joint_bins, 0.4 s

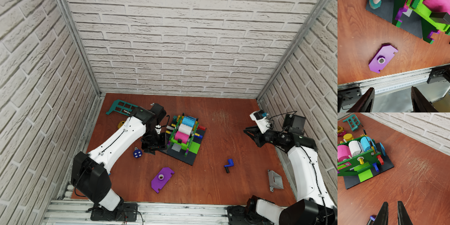R joints -18 68 61 -47 -42 -42, 313 -287 245, 62 50 -60, 62 -78 0, 16. L joints -30 90 83 -80 18 -33, 219 114 193, -11 -30 -95, 5 -95 30, 52. Camera -111 93 905, 61 -2 -79, 2 -100 4

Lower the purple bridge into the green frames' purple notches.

126 127 127 128 127 128 40 112 134 104 139 120 111 143
